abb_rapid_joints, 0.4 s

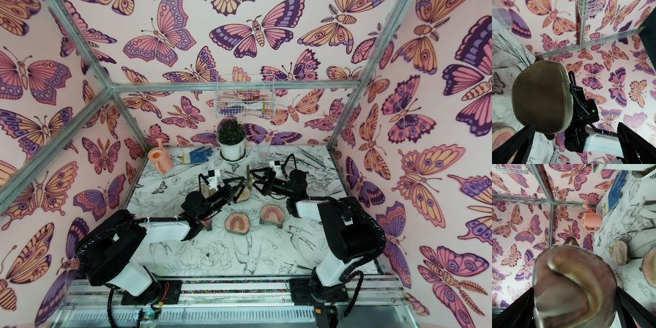R joints 14 101 41 59 -53 84, 375 -76 192, 40 91 -2, 7 -5 -100, 89. L joints -41 97 37 68 15 -78, 321 -30 231, 56 -82 14, -26 -2 97, 95. Camera -49 -48 798, 64 0 -77, -1 -100 -1
T_ROB_R: MoveAbsJ [13.8,100.6,40.7,58.6,-52.7,84.1], vmax, fine, tool0;
T_ROB_R: g_MoveTo 88.9;
T_ROB_L: MoveAbsJ [-40.8,96.9,36.7,68.0,14.9,-78.2], vmax, fine, tool0;
T_ROB_L: g_MoveTo 95.4;

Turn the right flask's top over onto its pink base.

T_ROB_R: MoveAbsJ [14.2,97.8,41.2,65.9,-51.7,84.3], vmax, fine, tool0;
T_ROB_R: g_MoveTo 60.3;
T_ROB_L: MoveAbsJ [-41.3,97.1,36.7,68.6,14.7,-79.0], vmax, fine, tool0;
